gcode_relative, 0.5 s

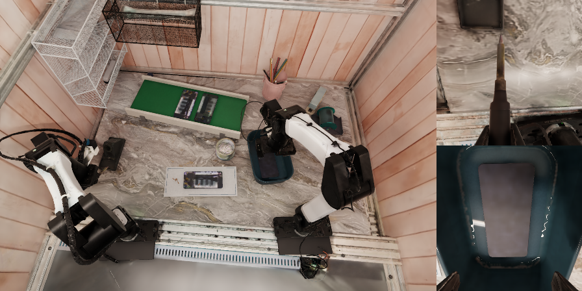R 247 -213 98, -1 0 -100, 6 -100 0, 86. L 147 415 136, 8 -3 -100, -14 -99 2, 18. Camera -151 0 942, 46 -2 -89, -3 -100 0

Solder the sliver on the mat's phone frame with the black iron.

T1 G91 G1 X0.0 Y0.0 Z0.0 A0.0 B0.0 C0.0 S87.0
T2 G91 G1 X13.7 Y22.6 Z-8.8 A-0.3 B-0.5 C3.0 S0.0
